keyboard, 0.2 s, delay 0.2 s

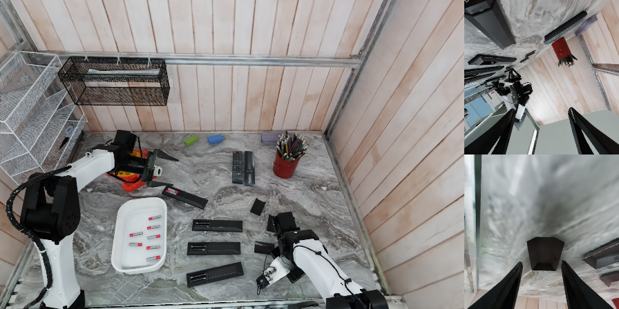R 209 859 253, 15 99 7, -54 2 84, 59. L -179 720 515, 97 26 -3, 16 -47 87, 81. Camera 879, 3 77 64, 100 -3 0

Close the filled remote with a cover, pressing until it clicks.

-
